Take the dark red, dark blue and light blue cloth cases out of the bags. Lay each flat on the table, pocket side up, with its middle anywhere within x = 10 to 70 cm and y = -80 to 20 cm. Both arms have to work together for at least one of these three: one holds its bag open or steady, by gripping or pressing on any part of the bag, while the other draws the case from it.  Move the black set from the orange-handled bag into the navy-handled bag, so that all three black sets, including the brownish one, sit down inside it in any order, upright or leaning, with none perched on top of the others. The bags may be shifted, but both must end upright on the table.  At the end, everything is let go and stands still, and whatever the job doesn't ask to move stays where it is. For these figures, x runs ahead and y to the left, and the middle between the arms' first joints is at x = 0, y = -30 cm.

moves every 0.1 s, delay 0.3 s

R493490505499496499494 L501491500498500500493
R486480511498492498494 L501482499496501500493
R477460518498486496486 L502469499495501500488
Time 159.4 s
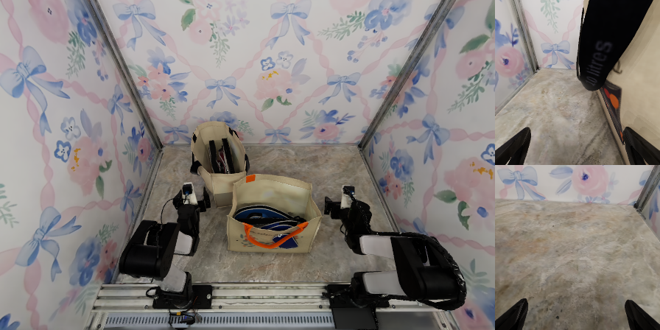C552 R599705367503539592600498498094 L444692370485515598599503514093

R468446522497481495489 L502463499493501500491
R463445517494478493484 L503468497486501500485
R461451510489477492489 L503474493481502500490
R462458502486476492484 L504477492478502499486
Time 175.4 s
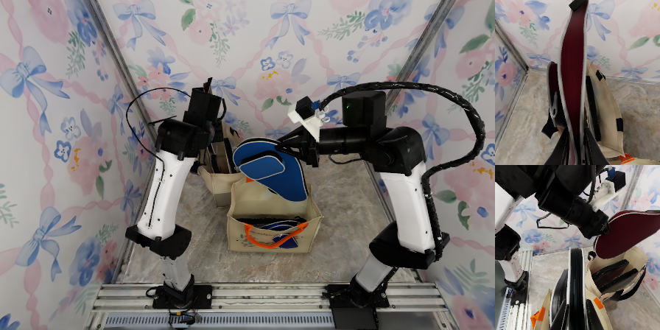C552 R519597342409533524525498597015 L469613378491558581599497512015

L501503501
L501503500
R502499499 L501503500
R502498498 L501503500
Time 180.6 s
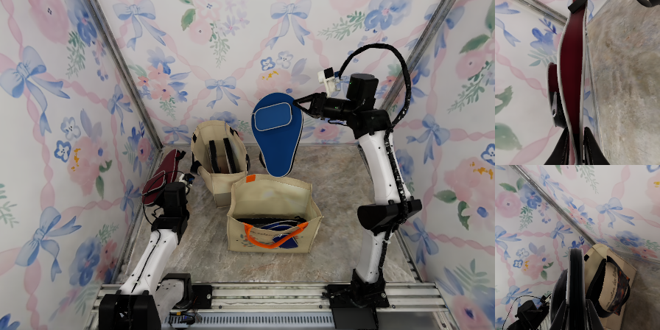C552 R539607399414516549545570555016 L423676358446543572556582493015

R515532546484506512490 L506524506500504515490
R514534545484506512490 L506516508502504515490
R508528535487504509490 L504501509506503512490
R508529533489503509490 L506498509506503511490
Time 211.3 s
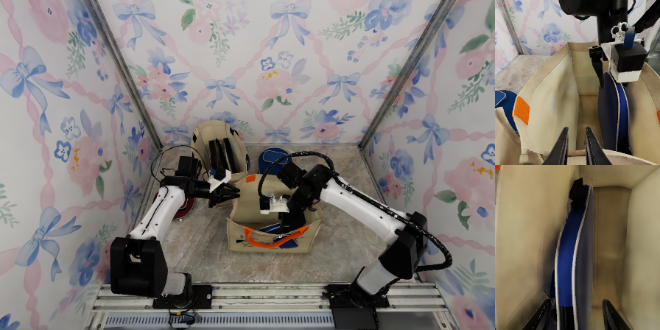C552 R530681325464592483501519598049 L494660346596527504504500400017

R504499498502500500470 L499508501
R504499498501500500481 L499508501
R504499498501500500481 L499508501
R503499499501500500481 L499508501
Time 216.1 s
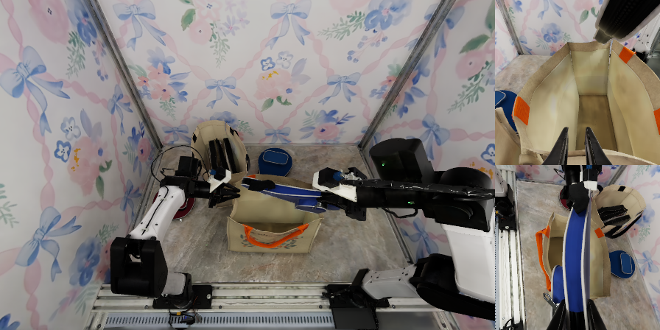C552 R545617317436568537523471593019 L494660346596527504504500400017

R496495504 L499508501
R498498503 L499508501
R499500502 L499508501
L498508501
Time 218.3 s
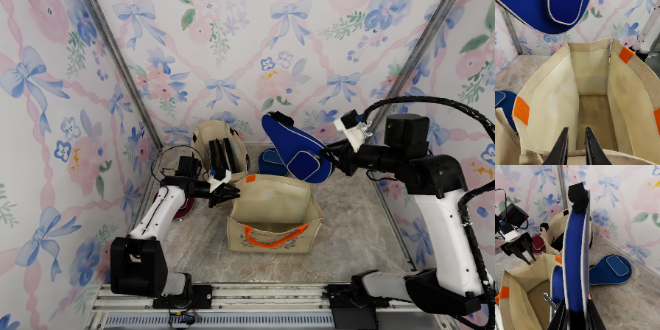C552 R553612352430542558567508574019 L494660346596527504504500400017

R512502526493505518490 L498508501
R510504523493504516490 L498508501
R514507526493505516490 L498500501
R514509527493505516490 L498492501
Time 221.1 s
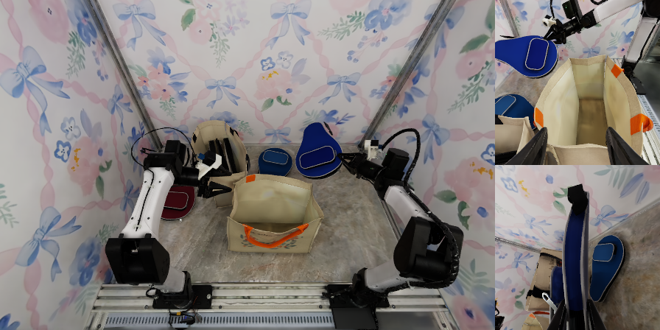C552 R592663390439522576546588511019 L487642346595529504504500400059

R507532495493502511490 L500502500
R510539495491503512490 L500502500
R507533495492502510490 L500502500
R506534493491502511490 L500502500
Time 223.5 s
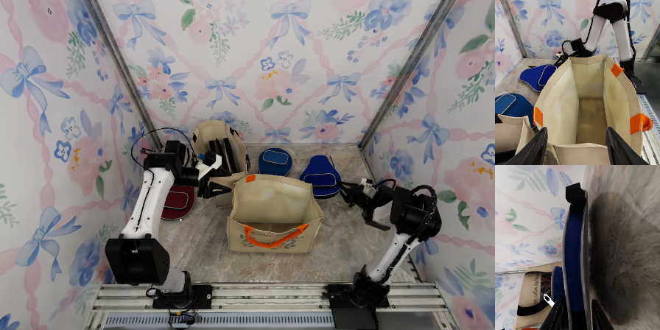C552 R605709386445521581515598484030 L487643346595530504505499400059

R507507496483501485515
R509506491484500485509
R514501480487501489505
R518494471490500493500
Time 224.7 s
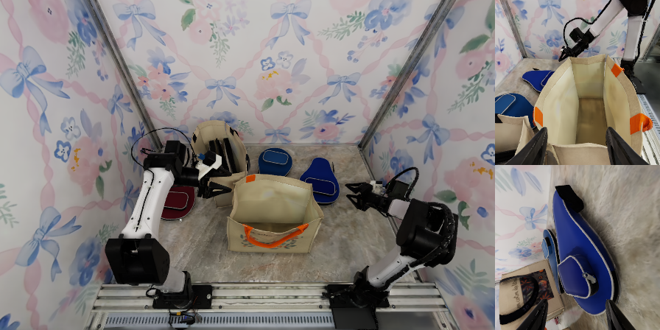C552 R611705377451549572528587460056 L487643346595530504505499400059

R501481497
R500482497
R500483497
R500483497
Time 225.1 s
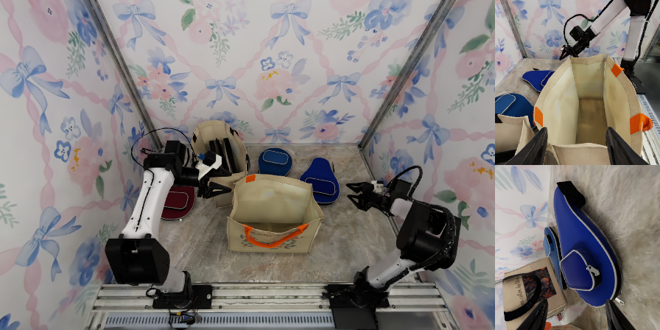C552 R611703375450550571527587458056 L487643346595530504505499400059

R500485497
R500488497
R500491497
R500492497
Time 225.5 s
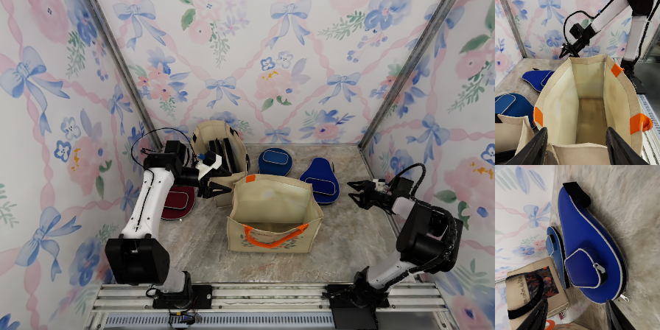C552 R611700375450550571527587458056 L487643346595530504505499400059

R501492498
R501491498
R501492498
R500495499
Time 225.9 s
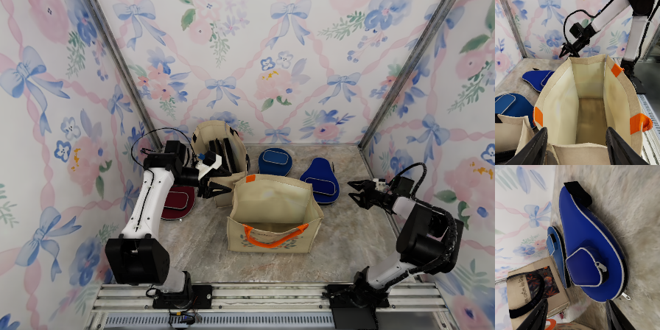C552 R611699375450550570527586457056 L487643346595530504505499400059

hold
hold
hold
hold
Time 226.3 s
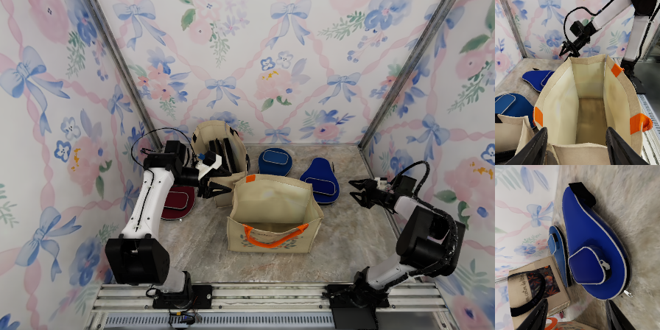C552 R611697375450550571528586458056 L487643346595530504505499400059

hold
hold
hold
hold
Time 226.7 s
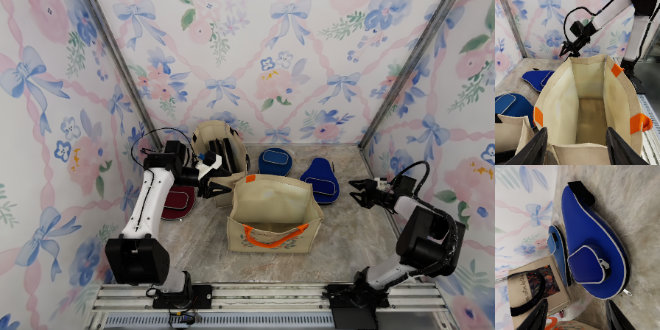C552 R611697375450551570528586458056 L487643346595530504505499400059

hold
hold
hold
hold
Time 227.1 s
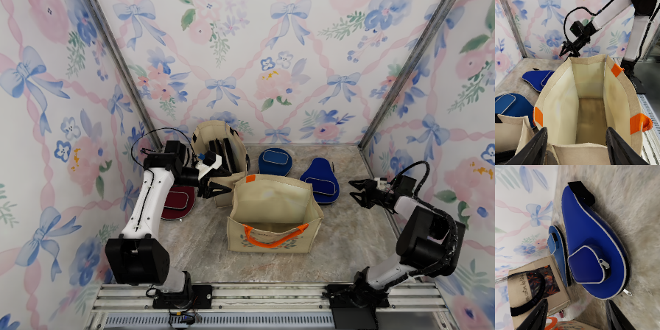C552 R611697375450551570528586458056 L487643346595530504505499400059

hold
hold
hold
hold
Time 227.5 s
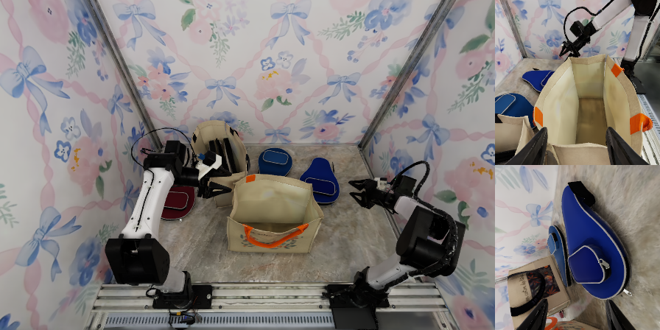C552 R611697375450551570528586458056 L487643346595530504505499400059

done
